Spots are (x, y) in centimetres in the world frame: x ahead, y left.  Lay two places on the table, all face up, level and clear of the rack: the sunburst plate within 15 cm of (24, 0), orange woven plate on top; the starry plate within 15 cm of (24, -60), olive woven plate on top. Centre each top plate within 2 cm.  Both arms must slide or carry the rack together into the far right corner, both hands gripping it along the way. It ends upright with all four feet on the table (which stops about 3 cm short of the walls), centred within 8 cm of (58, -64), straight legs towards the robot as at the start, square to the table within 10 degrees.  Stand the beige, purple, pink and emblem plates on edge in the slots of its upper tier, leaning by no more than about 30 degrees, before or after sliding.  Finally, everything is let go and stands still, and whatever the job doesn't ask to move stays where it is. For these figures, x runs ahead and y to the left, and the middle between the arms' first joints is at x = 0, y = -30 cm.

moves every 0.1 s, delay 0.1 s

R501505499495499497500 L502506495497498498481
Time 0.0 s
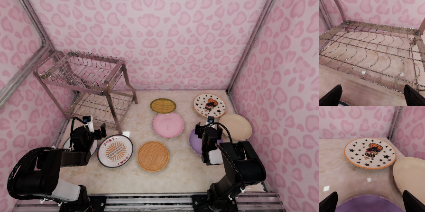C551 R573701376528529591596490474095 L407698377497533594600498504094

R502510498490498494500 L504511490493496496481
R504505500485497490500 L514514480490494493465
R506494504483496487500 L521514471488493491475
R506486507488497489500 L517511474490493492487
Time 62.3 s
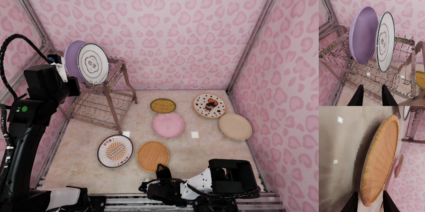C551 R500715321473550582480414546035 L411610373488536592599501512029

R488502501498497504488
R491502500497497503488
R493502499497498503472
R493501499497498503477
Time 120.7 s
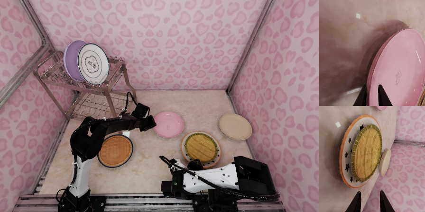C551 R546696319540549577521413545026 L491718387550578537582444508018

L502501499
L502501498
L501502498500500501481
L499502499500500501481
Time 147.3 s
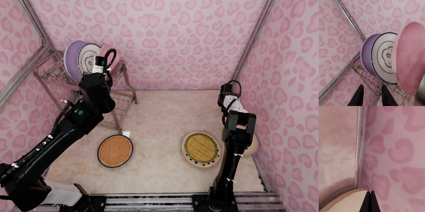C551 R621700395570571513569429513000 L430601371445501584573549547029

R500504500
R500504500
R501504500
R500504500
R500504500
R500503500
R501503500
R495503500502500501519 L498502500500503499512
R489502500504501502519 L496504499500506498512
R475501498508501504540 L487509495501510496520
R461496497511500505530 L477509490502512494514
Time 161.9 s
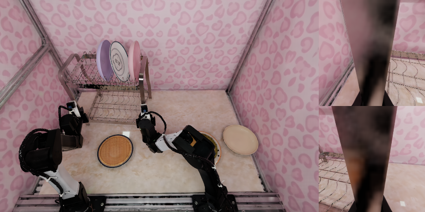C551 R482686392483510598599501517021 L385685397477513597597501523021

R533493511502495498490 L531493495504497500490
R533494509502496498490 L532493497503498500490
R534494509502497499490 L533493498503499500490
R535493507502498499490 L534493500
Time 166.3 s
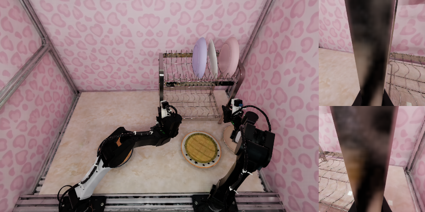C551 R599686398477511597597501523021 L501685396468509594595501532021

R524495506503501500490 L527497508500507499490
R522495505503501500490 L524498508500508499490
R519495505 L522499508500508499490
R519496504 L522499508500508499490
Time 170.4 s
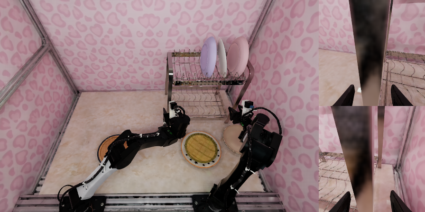C551 R612685394480509598598502519057 L513687394474510596597501526056

R498495481501497499500 L500488479
R497497482 L498487483
R497497485 L497489485
R497495486 L498491486
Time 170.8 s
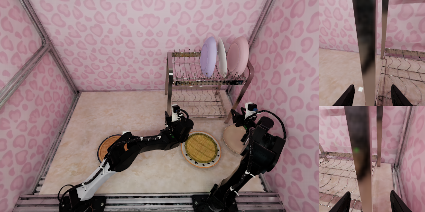C551 R612685390480509598598502520057 L514685390474510596597501526056

R497495488 L498492487
R498495488 L498492487
R498495488 L498491487
R498496489 L498491487
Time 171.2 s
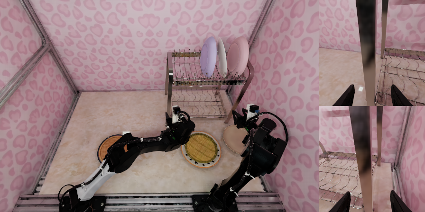C551 R613684387479508597598502520057 L515685387474510596597501526056

R497497492 L498491490
R496498494 L497492492
R495499495 L496493494
R496499495 L496493495
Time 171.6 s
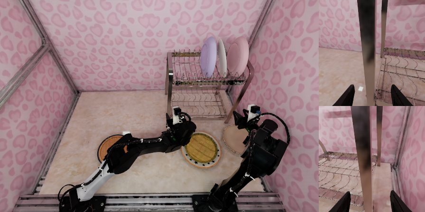C551 R613683386479508597598502521057 L516684386474510596597501526056

R496498496 L496493495
R497498497 L496493495
R499499498 L497493496
L499495497
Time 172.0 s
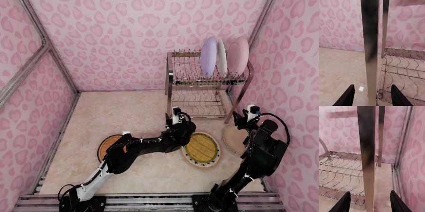C551 R612682385478508597598501522057 L515683385473509596596501527056

L500498498
hold
L500503500
L500502501
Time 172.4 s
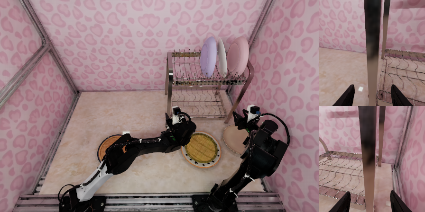C551 R612683385478508597598500522057 L515682384473509596596500527056

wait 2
R498507497497501497500
R497514494494501495500
R494520486490501490488
R493524481487501486488
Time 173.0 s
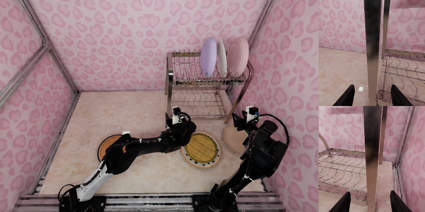C551 R611685383477513597597498523052 L515682384473509596596500527056

R490526474485501482490
R489529469483501479500
R489531466481501479500
R490531464480501478500
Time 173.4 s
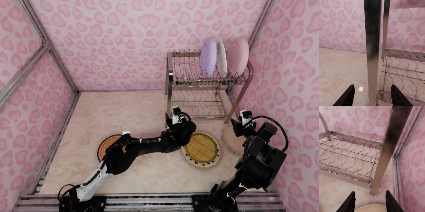C551 R606689374482529594595482524043 L515682384473509596596500527056

R491531463480501479500
R491531462479501479500
R491530462479500479500
R492528462479500479500
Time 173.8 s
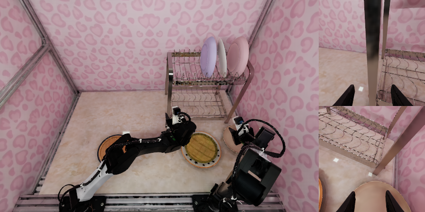C551 R603694364491547588590466528043 L515682384473509596596500527056

R492526464480500480500
R492523465481499481500
R491522468481498482500
R493520470482498483500
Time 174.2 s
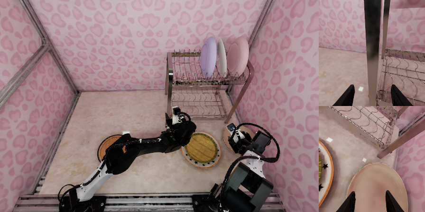C551 R600697353501561580581452535043 L515682384473509596596500527056

R495518477485499488500
R497517480486499489500
R497516482487499490500
R497515484489499490500
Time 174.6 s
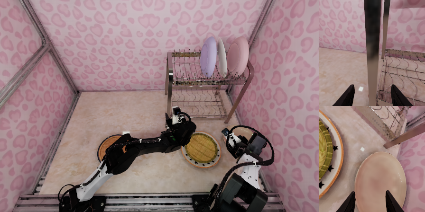C551 R598700348508569572573447542043 L515682384473509596596500527056

R498512487491499492500
R499512489491500493500
R499511490491500493500
R499511490491499492500
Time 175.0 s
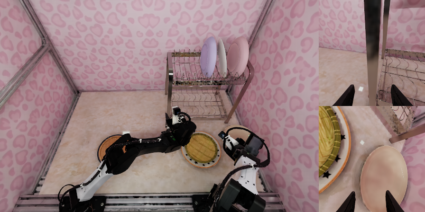C551 R597702345513573567568444547043 L515682384473509596596500527056

R500510492492499494500
R501509493493500494500
R500509494493500495500
R500507496495500497500
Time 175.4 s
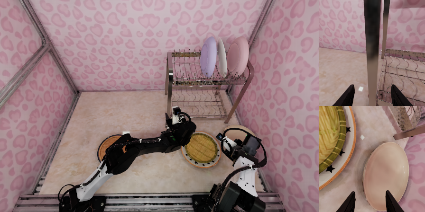C551 R597704343517576563564443551043 L515682384473509596596500527056

R500505497496500498500
R500504498497500499500
R500504498
R499504499
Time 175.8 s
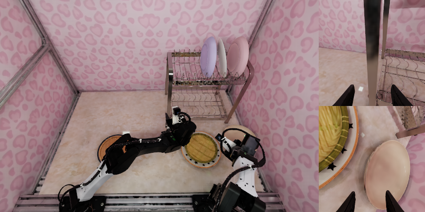C551 R597704342518576562563443552043 L515682384473509596596500527056

R499503499
R499503499
R500502499
hold
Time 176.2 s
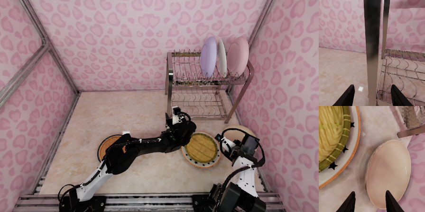C551 R597705342518577561563443553043 L515682384473509596596500527056

hold
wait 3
R501502502
R502504503
R505510505
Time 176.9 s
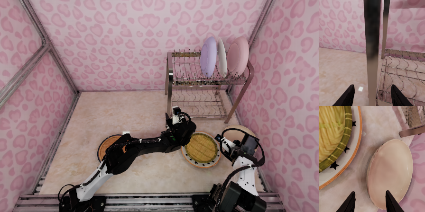C551 R597706342518578560564445554043 L515682384473509596596500527056

R508514508
R511518510
R513519513503500498500
R516515515505500497490
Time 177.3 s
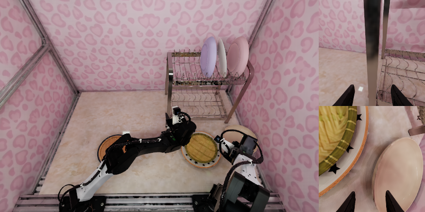C551 R598714343516581557564448556043 L515682384473509596596500527056

R516510517506500497490
R515505516506500497490
R513501515506500497495
R510498512506500498495
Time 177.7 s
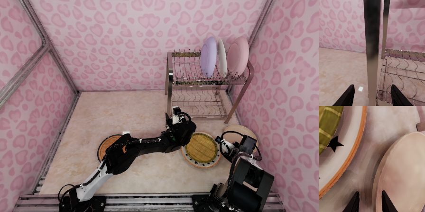C551 R602718346517580558564446555029 L515682384473509596596500527056

R507499509504500499500
R505499506503500500491
R503498504502500500492
R502497503502500500495
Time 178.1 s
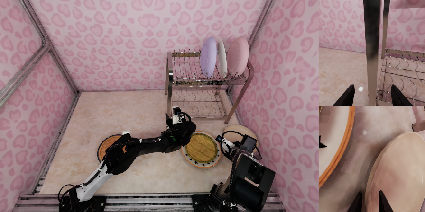C551 R603719347518579559563445554020 L515682384473509596596500527056

R502496503
R502497503
R502497503
R502497503502499500481
R501497503502499500481
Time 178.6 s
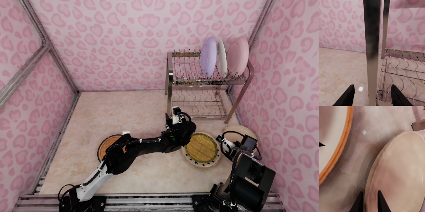C551 R603719347518578559563444554007 L515682384473509596596500527056

R500498503502499500494
R500498502501500500494
R500498502501500500494
R498498501
R496497499
R492493496
R488489493
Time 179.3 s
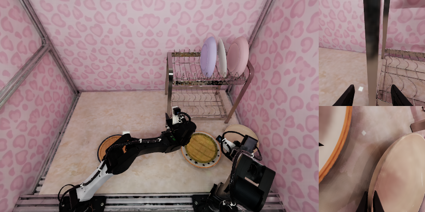C551 R604718347518578560563444554007 L515682384473509596596500527056

R481482489
R476480485
R478482482498501501494
R481487480496503502494
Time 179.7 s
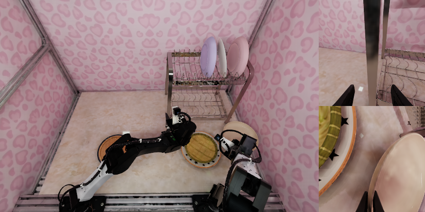C551 R598709347518574565560440552007 L515682384473509596596500527056

R487494482494504502494
R491497485494503502494
R497498490496503500494
R501496495498503499494
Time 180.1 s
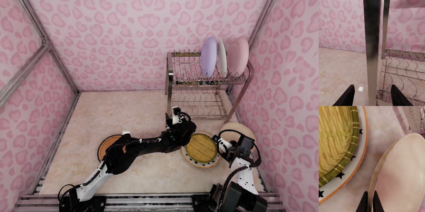C551 R593708342515578561563445555007 L515682384473509596596500527056

R504494498499503498494
R504494500500503498494
R504493500500503497494
R504493501501503497494
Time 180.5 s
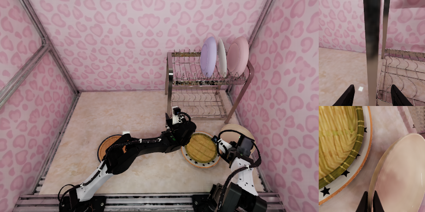C551 R593709342515578560564445555007 L515682384473509596596500527056

R504493501501502497494
R504495501
R502497500
hold
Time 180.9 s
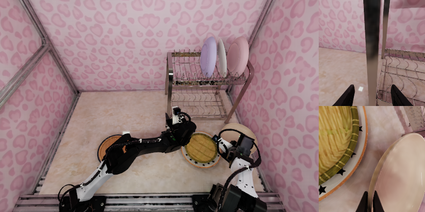C551 R594707342519577561563443553007 L515682384473509596596500527056

hold
hold
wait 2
R492499495498499505494
R485498490496498510494
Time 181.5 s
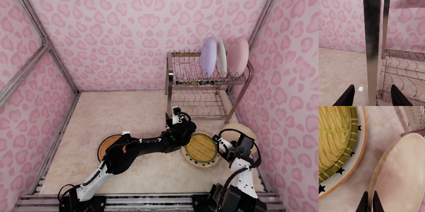C551 R594707342519578560563444553007 L515682384473509596596500527056

R477483487497497515494
R470470485498497520494
R466454486500497522494
R463446485501497524494
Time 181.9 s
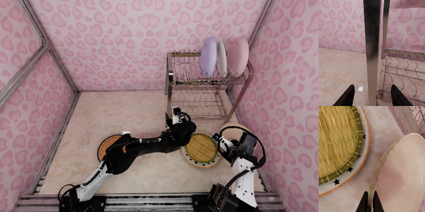C551 R589696340509579561568451554007 L515682384473509596596500527056

R460443485501497524494
R458444485501497524494
R457445486501496524494
R457445487502496523494
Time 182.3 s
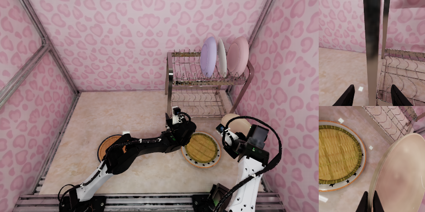C551 R581674338496574567575458551007 L515682384473509596596500527056

R456444490502495523494
R456444491502495522494
R457444493502494522494
R459445495502494522494
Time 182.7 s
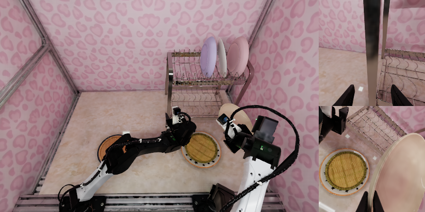C551 R570651337483567573578464551007 L515682384473509596596500527056

R459444497502494522494
R460443499502494522494
R460441501503493522494
R462441504504493522494
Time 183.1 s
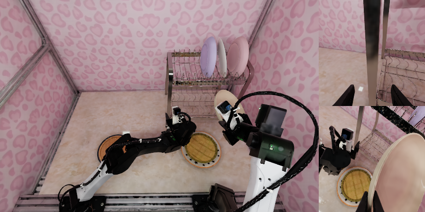C551 R559629336468556577579471554007 L515682384473509596596500527056

R462441508505492522494
R463441512505491522494
R463440518507491522494
R465437524509490522494
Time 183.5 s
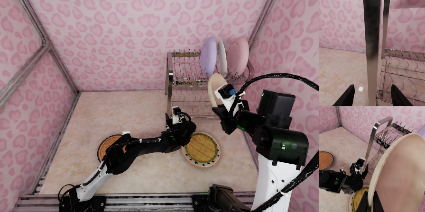C551 R547610338452542577578481559007 L515682384473509596596500527056

R465437533511489522495
R466436539512489522495
R465440549512488522494
R466441552514488522495
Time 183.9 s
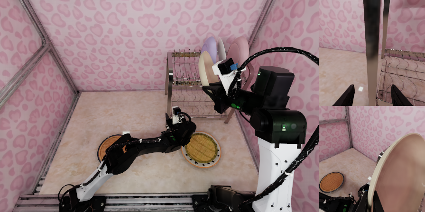C551 R536593349437525574574492566007 L515682384473509596596500527056

R472452553512489520495
R478462550511491517495
R482468546510492515495
R487474531510493511495
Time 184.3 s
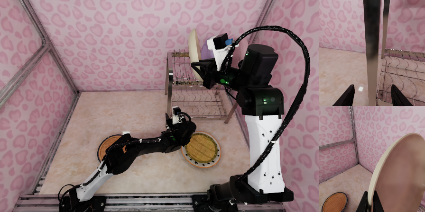C551 R529584366428509569570502572007 L515682384473509596596500527056

R489478531509493511494
R490483534508493511495
R489488543508493511495
R491500550504494510495
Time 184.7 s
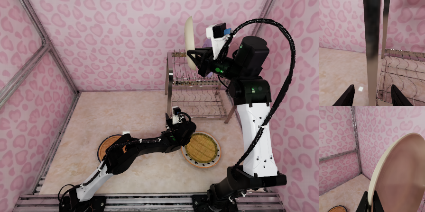C551 R526579375424496565565505576007 L515682384473509596596500527056

R493508552502495510495
R494512549501495509495
R496509537501496507495
R497514534500497505495
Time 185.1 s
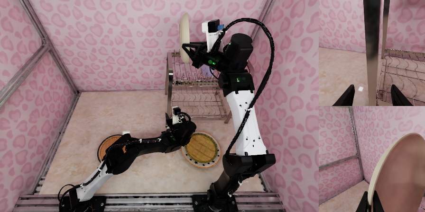C551 R524584390422491562561513578007 L515682384473509596596500527056

R499518532499498504495
R499520531499499503495
R500524531497500503495
R500521525
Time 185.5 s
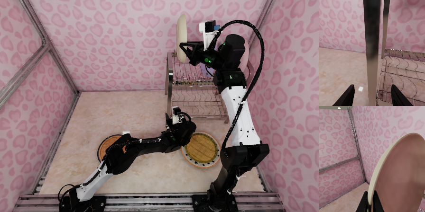C551 R522587396421490561559517579007 L515682384473509596596500527056

R501520521498500501495
R501517518499500500495
R501518518499501500495
R500520519498501500495
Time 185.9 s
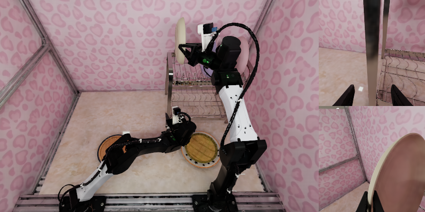C551 R522590399421490561558520579007 L515682384473509596596500527056

R500521519
R500520519498501499495
R500520518498501499495
R500520518497501499495
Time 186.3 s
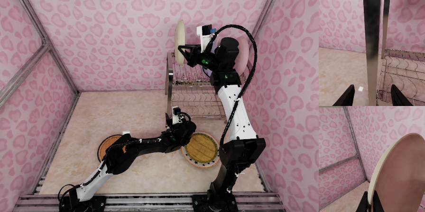C551 R522593401421492561558522578007 L515682384473509596596500527056

R500518516
R500516514
R501514513
R501513512
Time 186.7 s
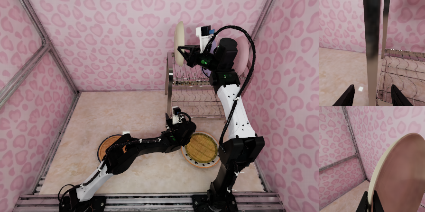C551 R522594402421492561558523578007 L515682384473509596596500527056

R501513512
R501513512
R501512511
R501509508
R501504504
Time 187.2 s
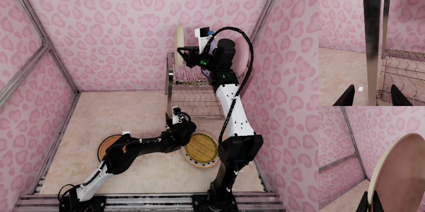C551 R522598404421494561558525577007 L515682384473509596596500527056

R501499501
R502496500503501500495
R501496500
R501498499
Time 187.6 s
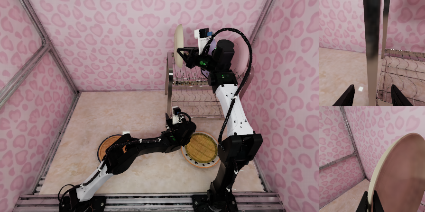C551 R522598405421494562559524577007 L515682384473509596596500527056

hold
hold
R500498498
R500497498
